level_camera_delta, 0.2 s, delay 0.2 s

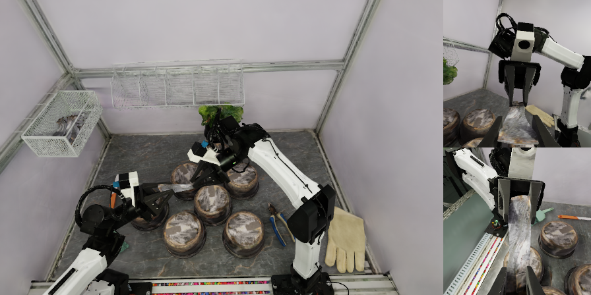R -89 574 362, -82 39 -41, -38 16 91, 22. L -167 568 336, 88 -24 41, 36 -25 -90, 32. Camera 893, -2 76 65, 100 2 0

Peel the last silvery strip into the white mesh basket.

R500499500500500501490 L499495501502498499468
